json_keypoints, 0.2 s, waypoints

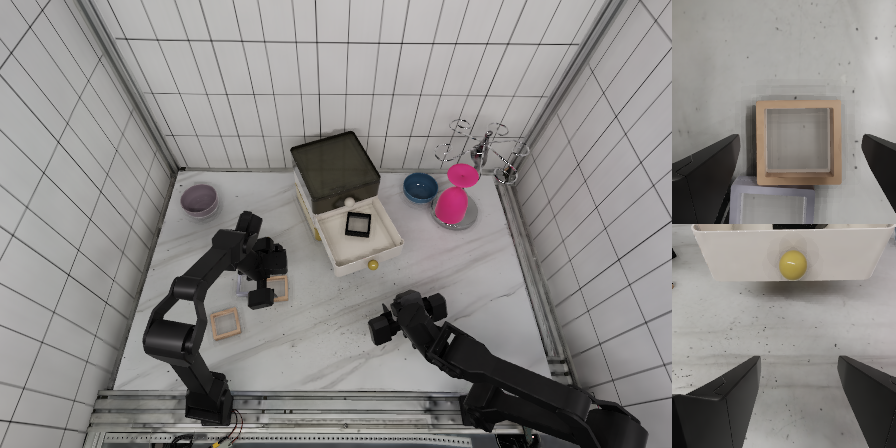R 225 -118 118, 74 30 -60, 37 -93 -1, 50. L 310 195 59, 4 -33 -94, -100 -9 -1, 79. Camera -102 30 992, 54 0 -84, 0 -100 0
{"right": {"points": [136.1, -154.8, 189.1, 212.5, -86.1, 118.1, 238.2, -150.7, 117.3]}, "left": {"points": [305.4, 234.5, 171.9, 260.8, 190.2, 58.4, 359.0, 199.2, 59.1]}}

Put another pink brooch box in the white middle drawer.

{"right": {"points": [136.2, -154.7, 189.1, 212.6, -85.8, 118.1, 238.4, -150.6, 117.3]}, "left": {"points": [306.4, 233.9, 146.9, 260.9, 190.1, 33.2, 360.7, 199.3, 33.9]}}
